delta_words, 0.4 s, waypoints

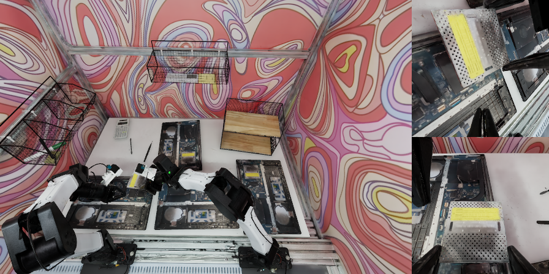R -277 772 370, -84 54 10, 10 -2 99, 77. L -358 760 302, 59 78 21, 78 -49 -40, 0. Camera 846, 0 77 64, 100 -1 0

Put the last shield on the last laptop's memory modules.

R left 12 down 21 near 18 tipnear 1 ccw 5 tipright 1 close 10 L left 13 down 7 near 28 tipnear 2 cw 3 tipright 2
